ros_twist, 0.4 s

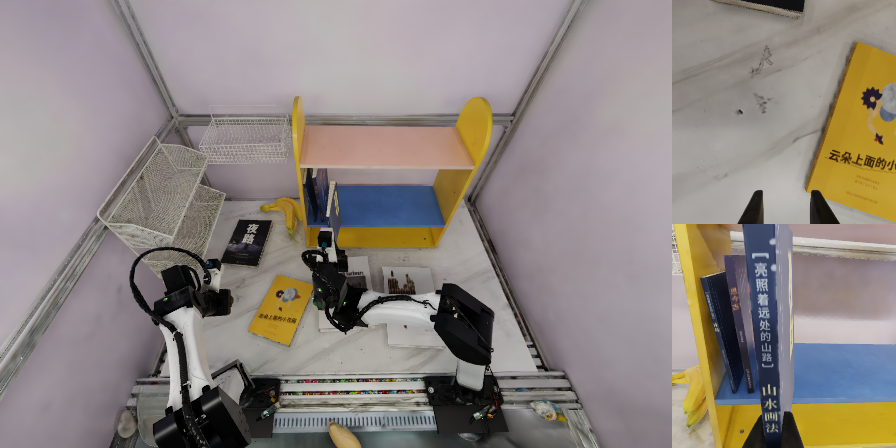R 334 58 270, 100 -8 0, -8 -99 7, 6. L 214 363 136, 48 -9 -87, 0 -99 11, 22. Camera -117 50 893, 63 -1 -78, -1 -100 0

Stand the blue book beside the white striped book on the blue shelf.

right_twist: {linear: {x: 0.000, y: 0.000, z: 0.001}, angular: {x: 0.00, y: 0.00, z: 0.01}}
right_gripper: {position: 0.000}
left_twist: {linear: {x: 0.000, y: 0.000, z: 0.000}, angular: {x: 0.00, y: 0.00, z: 0.00}}
left_gripper: {position: 0.022}
